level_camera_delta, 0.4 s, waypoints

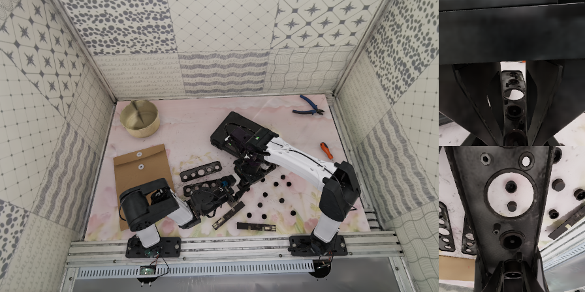R 68 837 341, -19 97 -15, 56 -2 -83, 20. L 68 853 345, 82 9 57, 57 4 -82, 49. Camera 977, -2 86 51, 100 2 0

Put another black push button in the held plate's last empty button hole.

R501499501501499500515 L500500500500500500476
